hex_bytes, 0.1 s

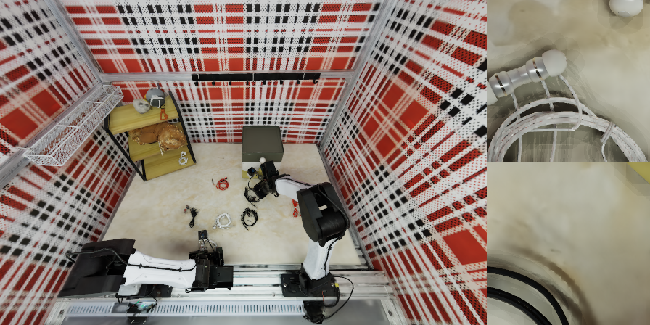R 65 770 449, -32 88 36, 74 0 67, 6. L -153 780 165, -9 79 61, 99 0 15, 70. Camera 794, -1 77 64, 100 1 0

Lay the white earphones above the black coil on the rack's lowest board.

800800800800800800FFF80D80680C7FE8107FBAA9
